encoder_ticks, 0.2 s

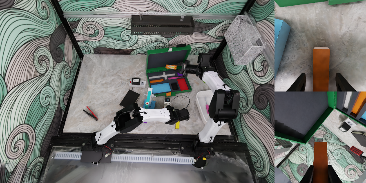R joints -1 106 81 -16 -59 98, 462 -162 218, 39 86 -34, -74 8 -66, 24. L joints -73 132 100 -50 -30 -74, 216 -124 24, 52 1 -85, 4 -100 2, 49. Camera -159 45 956, 50 3 -86, 3 -100 -1
2040,3259,2970,1864,1372,3164,24,1218,3549,3191,1485,1708,1210,49

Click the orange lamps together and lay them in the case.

2040,3259,2970,1864,1372,3164,11,1218,3547,3184,1492,1708,1223,46
